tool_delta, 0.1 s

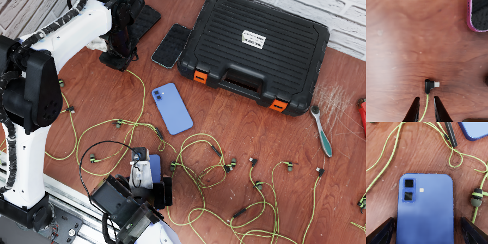R -84 740 80, 1 85 53, 100 -3 3, 89. L -162 732 405, -6 100 0, 42 3 91, 21. Camera 758, 1 95 30, 100 -1 0

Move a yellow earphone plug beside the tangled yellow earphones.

R526499464501503501500 L500502509499500500499
